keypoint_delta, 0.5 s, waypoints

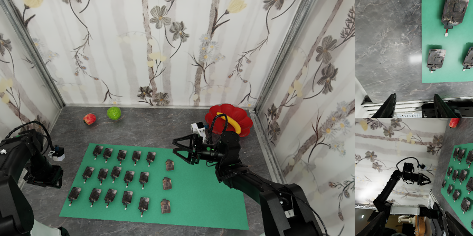R 20 614 411, -99 1 17, 4 99 14, 75. L -448 762 328, 0 100 -7, 99 0 -11, 53. Camera 874, 3 74 67, 100 -4 0

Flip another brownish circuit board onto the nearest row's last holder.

done
